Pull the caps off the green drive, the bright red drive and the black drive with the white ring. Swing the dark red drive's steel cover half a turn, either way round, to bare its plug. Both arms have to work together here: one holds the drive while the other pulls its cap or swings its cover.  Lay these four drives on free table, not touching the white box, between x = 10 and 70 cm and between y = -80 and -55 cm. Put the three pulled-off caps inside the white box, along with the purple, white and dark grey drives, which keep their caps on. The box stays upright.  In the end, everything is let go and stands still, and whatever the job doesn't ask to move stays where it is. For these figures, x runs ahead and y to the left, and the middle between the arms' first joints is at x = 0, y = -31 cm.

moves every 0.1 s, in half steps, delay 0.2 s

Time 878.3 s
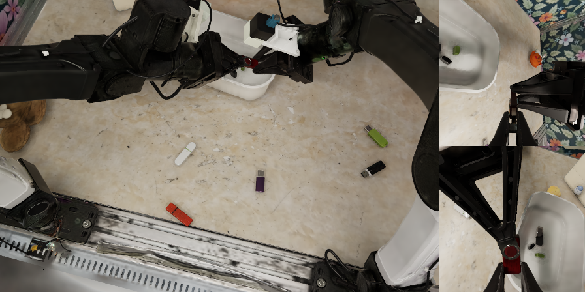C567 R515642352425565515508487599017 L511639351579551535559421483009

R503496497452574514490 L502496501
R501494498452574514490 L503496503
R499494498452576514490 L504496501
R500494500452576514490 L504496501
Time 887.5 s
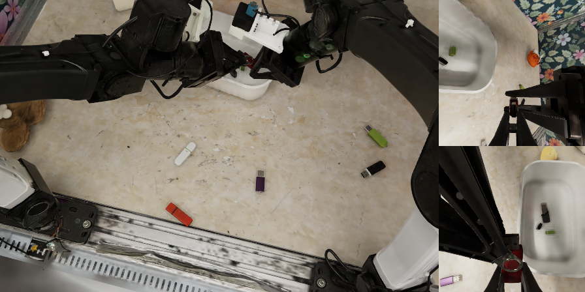C567 R514643352443580519534502594016 L512638351580550534558420482009

R492486492461560516490
R490484492453568518490
R490484492449574519490
R488484495447576520490
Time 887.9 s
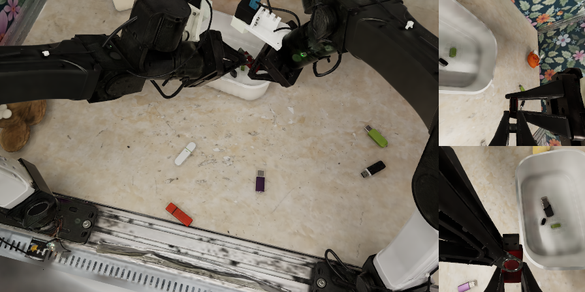C567 R513642351443580519551516584016 L512638351579550535558420482009

R488482495447578520490
R491482498455568518490
R494484500464556513490 L501502496
R499486502478538510490 L501502496
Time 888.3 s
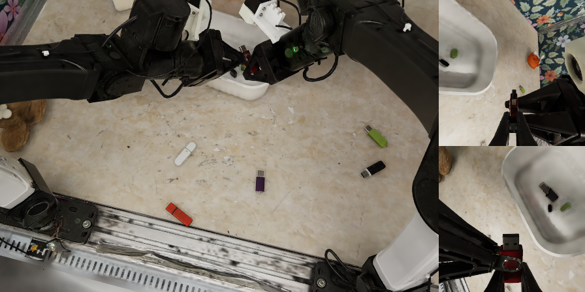C567 R512642352443580518573539556016 L512638352579550536558420482009

R501486504487524505490
R502488506495514503515
R504488507499510502515
R504488507501508502514
